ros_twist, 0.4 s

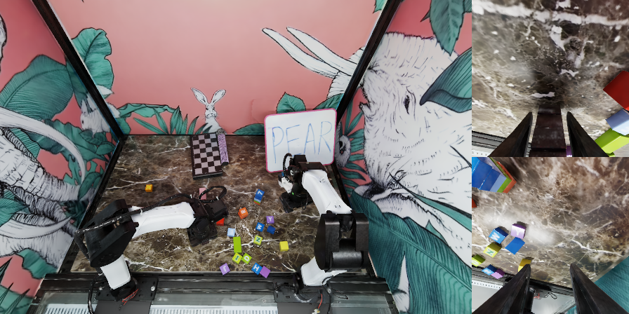R 269 -294 105, -1 0 -100, 40 -92 -1, 59. L 169 53 20, -1 2 -100, 39 -92 -2, 50. Camera -111 -73 895, 62 1 -78, 1 -100 0

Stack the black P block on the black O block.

right_twist: {linear: {x: 0.000, y: 0.000, z: 0.000}, angular: {x: 0.00, y: 0.00, z: 0.00}}
right_gripper: {position: 0.060}
left_twist: {linear: {x: -0.013, y: 0.014, z: 0.091}, angular: {x: 0.03, y: 0.01, z: 0.03}}
left_gripper: {position: 0.050}
